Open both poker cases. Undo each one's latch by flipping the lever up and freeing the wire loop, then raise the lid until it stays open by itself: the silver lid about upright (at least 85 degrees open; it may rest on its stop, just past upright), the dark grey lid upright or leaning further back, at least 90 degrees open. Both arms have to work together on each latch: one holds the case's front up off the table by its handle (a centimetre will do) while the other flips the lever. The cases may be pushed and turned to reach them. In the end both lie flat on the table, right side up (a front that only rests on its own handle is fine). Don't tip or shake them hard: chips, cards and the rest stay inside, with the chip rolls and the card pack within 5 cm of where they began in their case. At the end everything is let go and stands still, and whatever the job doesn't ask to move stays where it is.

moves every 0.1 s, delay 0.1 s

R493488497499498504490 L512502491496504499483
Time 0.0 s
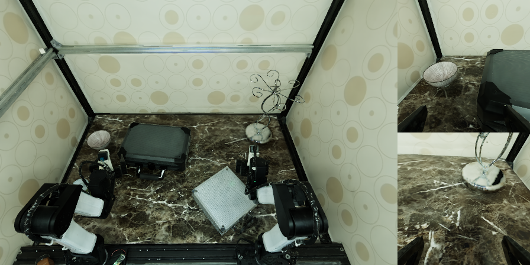C551 R561705381511545588599492491095 L401695374479515596597511520096

R486476493498495507490 L525503482491507497483
R468465486498494510486 L542505470488510496473
R452460483499492513491 L551508464486511495482
R439471477496492514485 L553523460481509496474
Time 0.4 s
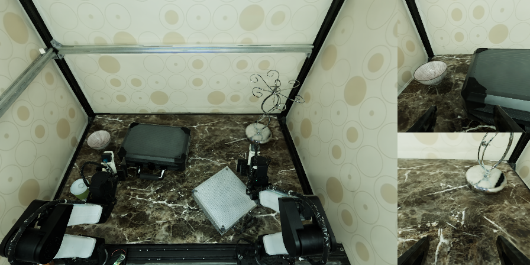C551 R554695378502545589600499498078 L414691367492519598599508507061

R441483472493494513490 L550533459478507497483
R443490471491496512486 L548538463477505499485
R445490472492498512490 L546537467478503499493
R446489474494499512485 L534531486480502499500
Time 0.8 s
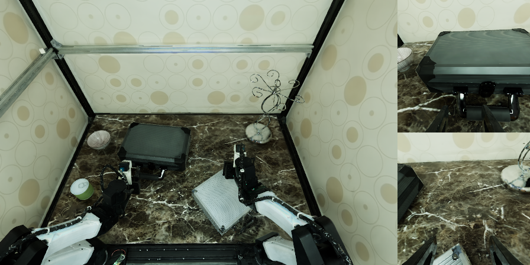C551 R531690369485550585599512511060 L434700354508539592599506489039

R446488475496500513490 L524522504484502497500
R446490477497501513486 L508513510490499497500
R445489480497501514490 L505504507495500496500
R443494483497501514489 L504497504499500496500
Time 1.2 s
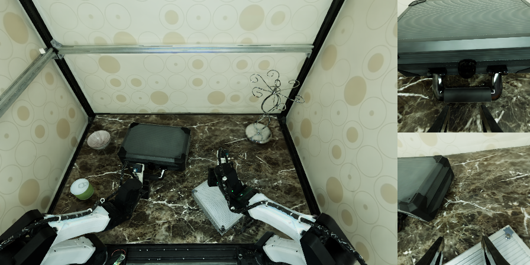C551 R511689359472552581595524518041 L440707354510552585599504486038

R442497484497501513493 L503494505500499497500
R441501486498501514500 L502493505501499497500
R438501488499500515500 L502492505
R437504493500500517500 L502493505
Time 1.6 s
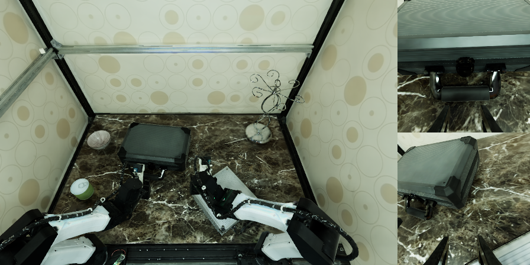C551 R491694352463555575592533521035 L440707354511552585599503486038

R436507496501500518500 L501495503
R440516503501499520500 L500497502
R443522507501498520500
R455521513502499517500
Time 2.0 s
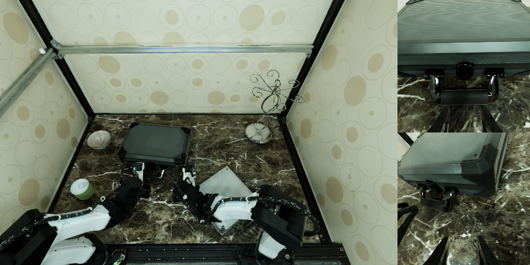C551 R475705350456554571588542522035 L441706355511551585599501486038

R462514514503499515500
R471497511505500513500
R479487508505500511500
R486483506504500509500
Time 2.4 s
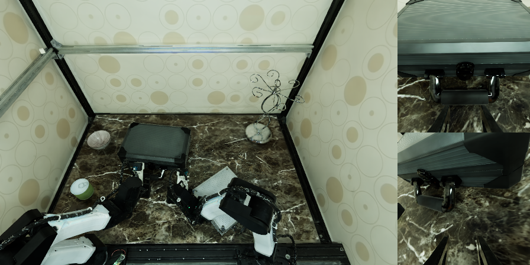C551 R468713352452551571584549523035 L441706355511551585599501486038

R489486504503500507500
R491489503502500505500
R492491503502500504500
R493493502502500503500
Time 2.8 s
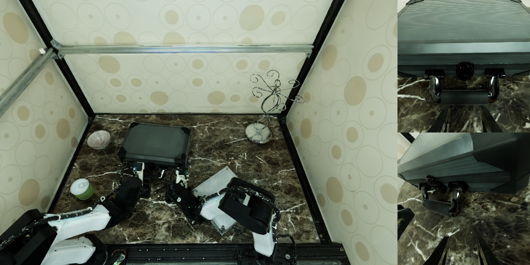C551 R467710353449547572582552524035 L441706355511551585599501486038

R495496501
R498500499
R500502499
R501502499
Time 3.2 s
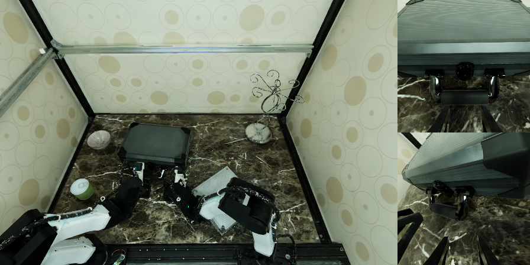C551 R465709353448545572581553525035 L441706355511551585599501486038

R501502500
R501502500
R501501500
hold
hold
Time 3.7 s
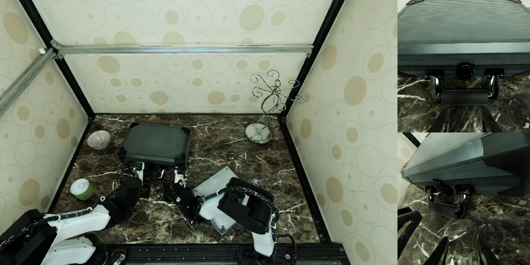C551 R465709353448546572581553525035 L441706355511551585599501486038

hold
R499501503500501501500
R497502506501501502500
R492505513502501502500
R488507519502501503500
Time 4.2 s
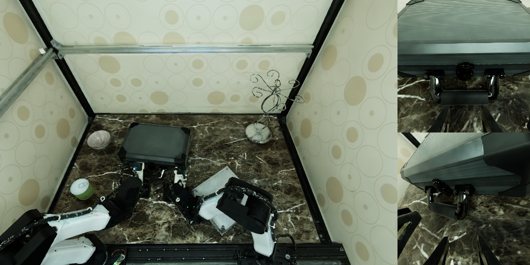C551 R464710353448545573581553525035 L441706355511551585599501486038

R485508525502501502500
R486507526
R488506524
R491506519
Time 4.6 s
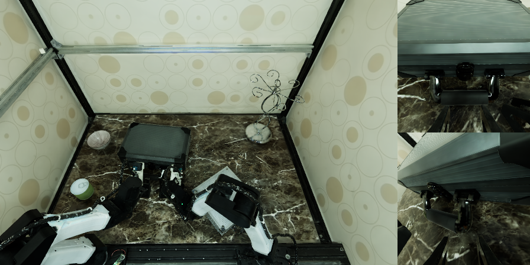C551 R459714360449543574581554523035 L441706355511551585599501486038

R493505512
R495505510
R495504510
R495504511
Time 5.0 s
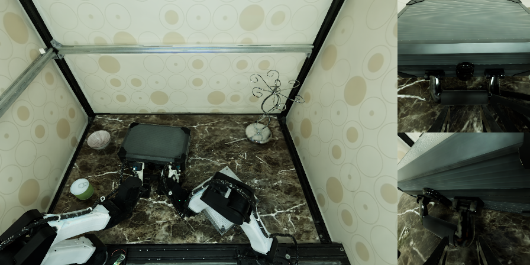C551 R457715363449543574581554524035 L441706355511551585599501486038

R496504511
R496505510
R496505510
R497505508
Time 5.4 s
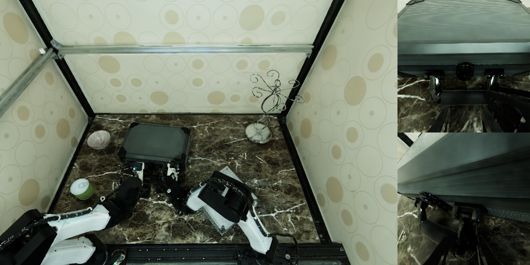C551 R455716365449543575580555524035 L441706355511551585599501486038

R499504506
R501503504
R501502503
R501502504
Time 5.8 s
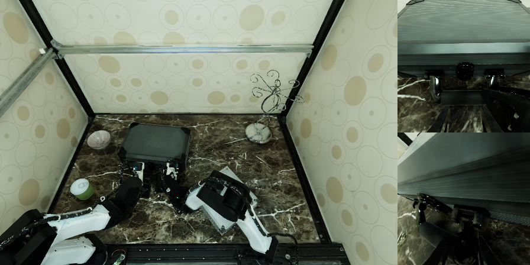C551 R455717366449543574580554524035 L441706355511551585599501486038

R501502504
R501501503
hold
hold
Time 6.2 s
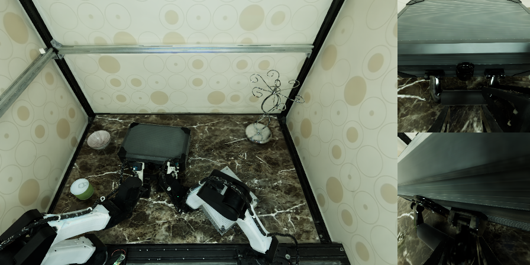C551 R455717367448543574580554525035 L441706355511551585599501486038

hold
hold
hold
hold
R500500500500501500465
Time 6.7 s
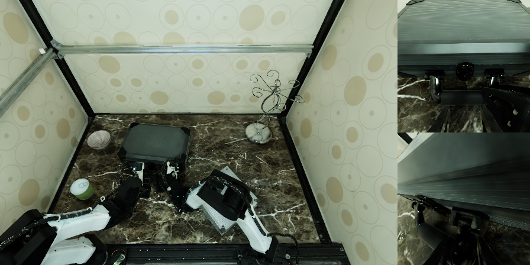C551 R455717367448543573580555525032 L441706355511551585599501486038

R500500500500500500465
R501501500501500499472
R501501500501500498472
R501501500501500498472
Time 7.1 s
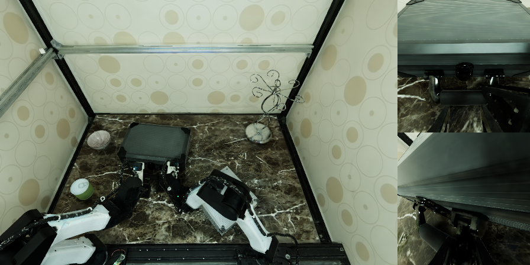C551 R455717367447543573579557524028 L441706355511551585599501486038

R501501500501500497490
R502501500
R502496501 L500499502498500500500
R502490503 L499498505496500501500
R503484504 L499497507495500501500
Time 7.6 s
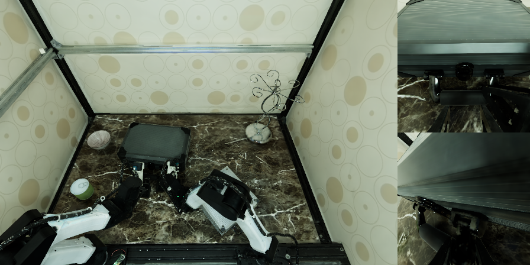C551 R455717367447543573579557524028 L441705356511552585599501487038

R502478504 L500498507494500501500
R502475505505500497490 L499502505493501502500
R502472507508500497490 L499505504492501502500
R503472507513500497490 L499507504491501503500
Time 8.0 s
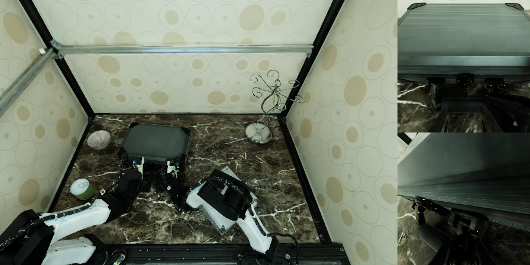C551 R455717367447544573579556524027 L440702359511554583599499488038

R503473508518500496490 L500510504491502503500
R503474509523500496490 L501511502492502503500
R503475511526501496490 L501512501493502503500
R503475510522502497490 L501512500494502503500
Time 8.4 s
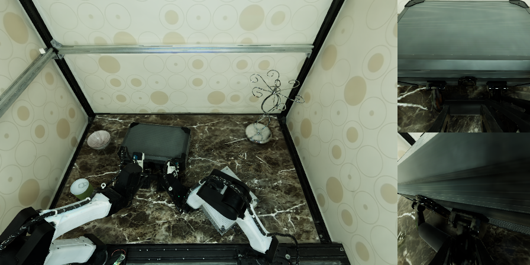C551 R455716368447538576580551531027 L441702361511559580599499487038

R502476509517503499490 L501510502495501503500
R502477507512503500490 L501509503495501503500
R502477507510504501490 L501509503495501502500
R502478506509504502490 L501509503496501502500
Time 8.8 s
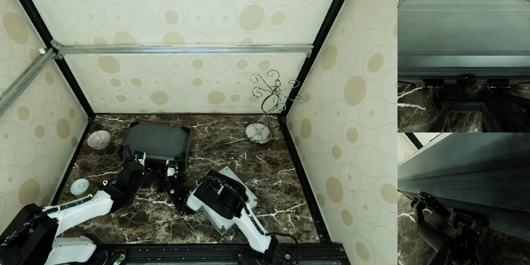C551 R455716369447534578581546535027 L441703363510561578599500487038

R502478506508504502490 L501510503496501502500
R502478506508504502490 L501510503496501503500
R502479505507504503490 L501509504496501502500
R500481504504503505478 L501509504496501502500
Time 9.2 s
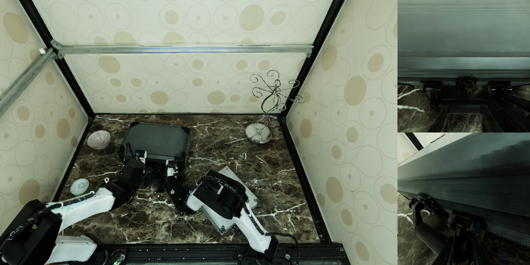C551 R456714370450532581584541536017 L441704364510563577599500487038

R497483501502500506483 L501510503496501502500
R496483501502500507483 L502511503496501503500
R496484501502500507483 L502510503496501503500
R496484501501500507490 L501510503496501502500
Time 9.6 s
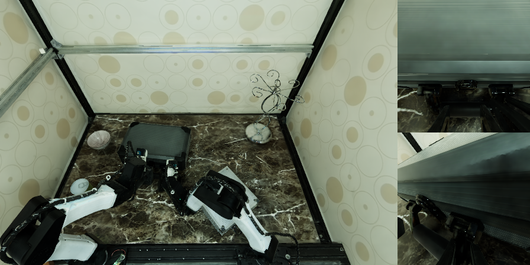C551 R457714370451531581584540536017 L442705365510565576599500487038

R496484501501500507490 L501510503496501502500
R496485501501500507490 L501510503496501502500
R496485501501500507490 L502511503496501502500
R496485501501500506490 L501509502496501502500
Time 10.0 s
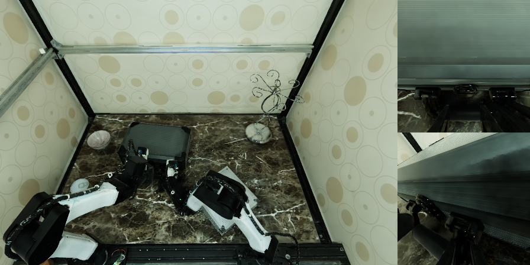C551 R457714370451531581584540536017 L442705367510566575599499487038

R496485501501500506490 L500509500497501502500
R496486501501500506490 L499508499497501502500
R496487501501500506490 L500508499497501502500
R496490501501499505490 L499508498497501502500
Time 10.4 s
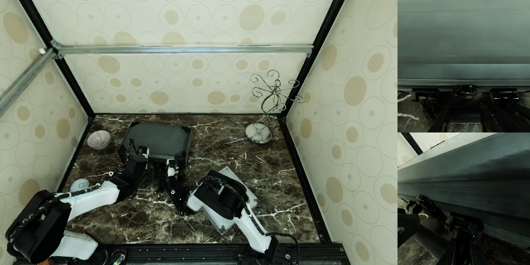C551 R457713370451530582584541535017 L442706367510567574599499487038

R496493500501499504490 L500508499498501502500
R496493500501499504490 L499507499
R496493500501499504490 L500505499
R496493500501499504490 L500502499
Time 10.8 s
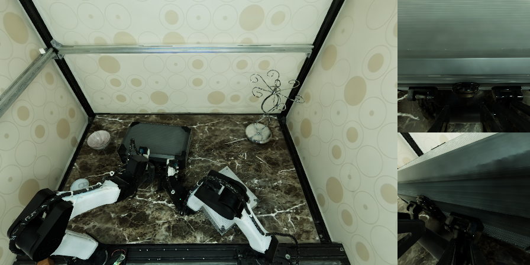C551 R457713370451530582584541535017 L442707367509568573599501487038

R496493500501499504490
R496493500501499504490
R496493500501499503490
R496493501501499503490
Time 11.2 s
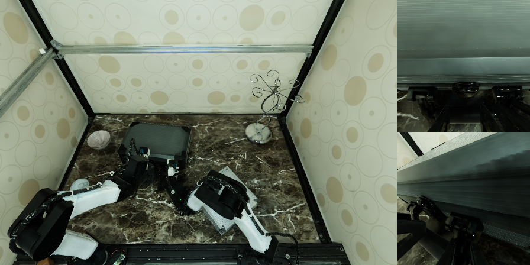C551 R457713370451530582584542535017 L442707367509568573599501486038

R496491501501499503490 L500502497501500500500
R496489501501499503490 L500503494503500500500
R496488501501499503490 L499504493503500500500
R496487501501499502490 L498502495503499500500
R496487500502499502490 L500497499504499500500
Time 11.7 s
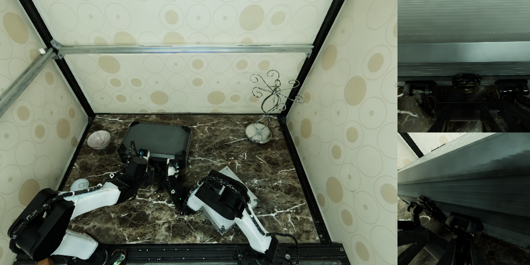C551 R457711370451530582584543534017 L442710365509569572599501486038

R496489500 L501494501504499499500
R496492500 L500495500503499499500
R496494500 L499496499
R496494500 L499497499
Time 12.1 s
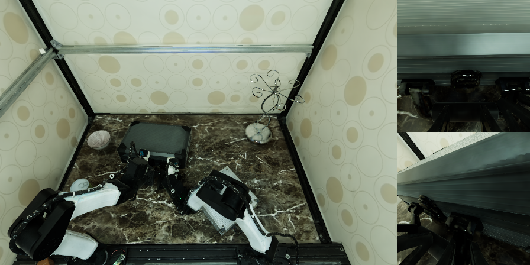C551 R457710370451529582583543534017 L442709366509567573599501486038

R496494500 L499496499
R496494500 L500496500
R496494500 L500496501
R496494500
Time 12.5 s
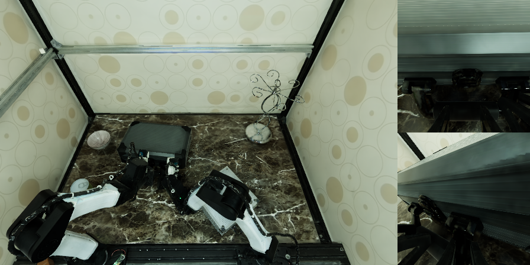C551 R457710370451529582583543534017 L442708366509566575599501487038

R496494500
R496495500
R496495500
R496495500
R497495500 L501504506
R497495500 L502508513498501500500
R497495501 L503511515
R497495501 L504512517
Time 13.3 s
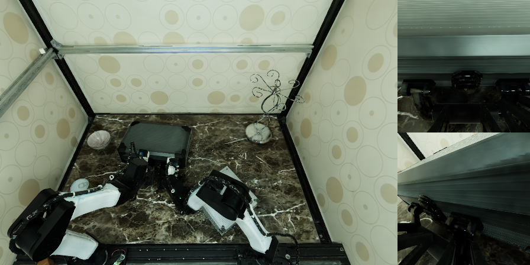C551 R457710370451529582583543534017 L442711367508567573599502487038

R497495500 L505506516
R497496500 L505502515
R497496500 L505500513
R497496500 L505501511
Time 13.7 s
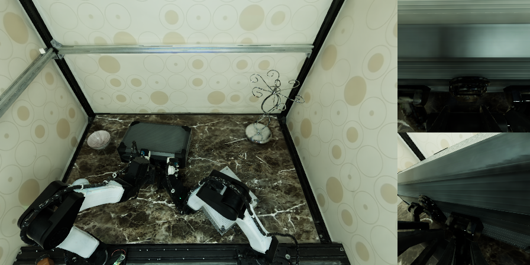C551 R457709370451529582584543534017 L442713369509567573599501488038

R498497500 L504501510
R498497500 L504501509
R498497500 L503501508
R498497500 L503501507
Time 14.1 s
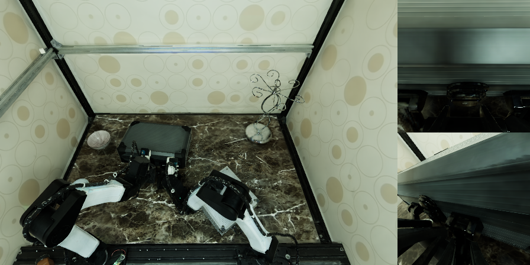C551 R457709370451529583584543534017 L443713370509567574599500488038

R498497500 L503501507500502500495
R498497500 L502501507500502500495
R498498500 L502500506500501500495
R498498500 L502500503500501500495
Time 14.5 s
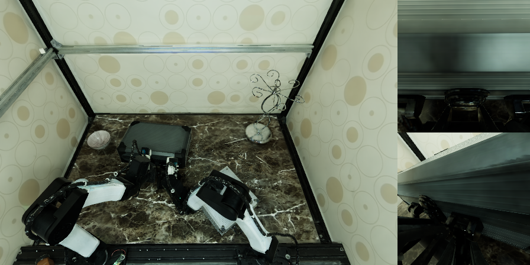C551 R457709370451529583584543534017 L443713371509567574599500487033

R498498500 L502499501500501500495
R498498500 L501500500500500500495
R498498500 L500501500499500500495
R499498500 L500500500500500500495
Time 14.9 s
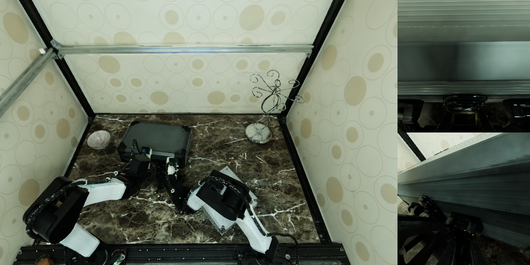C551 R457709370451529583584543534017 L443713372510567574599501487025

R498498500 L501500499499500500495
R498498500 L501500499499500500495
R498498500 L501500499500500500495
R499498500 L501500499500500500509
